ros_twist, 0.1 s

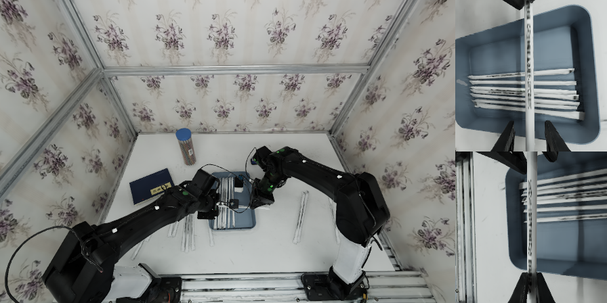R 252 -48 103, -30 44 -85, 94 -4 -35, 7. L 255 82 95, 27 -42 -86, -94 5 -33, 30. Camera -60 51 789, 65 -1 -76, -2 -100 0

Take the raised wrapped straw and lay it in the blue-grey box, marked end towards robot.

right_twist: {linear: {x: 0.000, y: 0.000, z: 0.000}, angular: {x: 0.00, y: 0.00, z: 0.00}}
right_gripper: {position: 0.004}
left_twist: {linear: {x: 0.000, y: 0.000, z: 0.000}, angular: {x: 0.00, y: 0.00, z: 0.00}}
left_gripper: {position: 0.005}
